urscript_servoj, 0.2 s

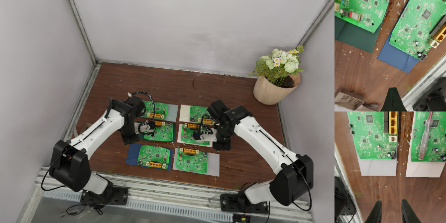R joints 31 84 72 -75 1 -54, 210 -179 138, -1 -1 -100, 100 -8 -1, 28. L joints -25 84 67 -73 -1 41, 221 206 121, -1 1 -100, -91 -41 0, 2. Camera -149 36 959, 54 2 -84, 5 -100 2
servoj([0.5356, 1.4649, 1.2507, -1.3058, 0.0138, -0.9406]) # right
rq_move(177) # right
servoj([-0.4439, 1.4593, 1.1628, -1.2799, -0.0114, 0.7132]) # left
rq_move(250) # left

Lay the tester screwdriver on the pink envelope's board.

halt
